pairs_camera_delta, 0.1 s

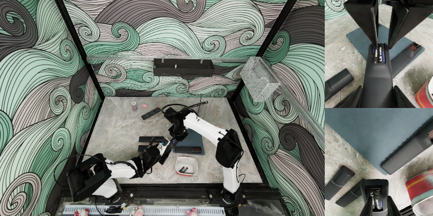R 88 192 860, -4 64 77, 71 56 -43, 22. L 26 248 844, 60 -21 77, 73 53 -43, 44. Camera 901, 2 -64 -77

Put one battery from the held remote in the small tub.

R: position x=-3 y=+4 z=+10 rotation rx=-0.8 ry=+0.6 rz=-0.5 grip=+1 | L: position x=+0 y=+0 z=+0 grip=-44
